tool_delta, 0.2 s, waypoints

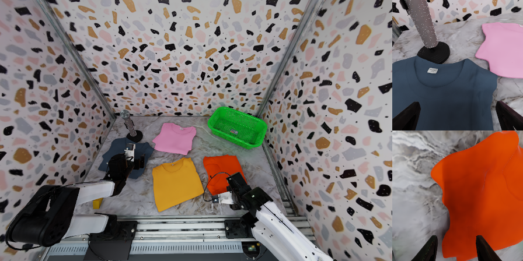R 192 748 196, -4 95 31, -11 -31 94, 44. L -345 712 407, -3 44 90, 99 13 -4, 93. Camera 798, 1 77 64, 100 -1 0

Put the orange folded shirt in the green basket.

R499498501501500500499
